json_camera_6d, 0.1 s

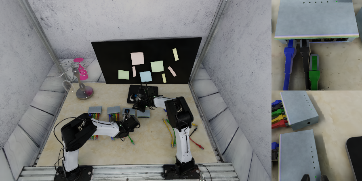R -12 126 993, -76 29 58, 22 -72 66, 12. L -61 235 942, 3 -3 100, 100 5 -3, 6. Camera 877, -1 -67 -74
{"right": {"position": [-0.012, 0.126, 0.993], "rotation": [-0.608, -0.631, -0.481, 0.225, -0.719, 0.658], "gripper": 0.012}, "left": {"position": [-0.061, 0.235, 0.942], "rotation": [0.052, -0.998, -0.037, 0.998, 0.053, -0.033], "gripper": 0.006}}

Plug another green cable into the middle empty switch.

{"right": {"position": [-0.012, 0.126, 0.993], "rotation": [-0.608, -0.632, -0.480, 0.225, -0.718, 0.659], "gripper": 0.011}, "left": {"position": [-0.058, 0.223, 0.943], "rotation": [0.040, -0.997, -0.072, 0.999, 0.042, -0.029], "gripper": 0.000}}
